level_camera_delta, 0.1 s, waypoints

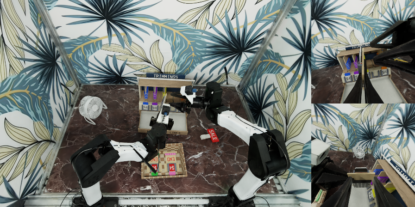R 92 613 512, -97 12 22, 19 -22 96, 44. L 51 660 489, 14 0 99, 98 14 -14, 4. Camera 879, 2 78 62, 100 -2 0

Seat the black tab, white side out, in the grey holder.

R499499500500500500499 L502504500499501501496
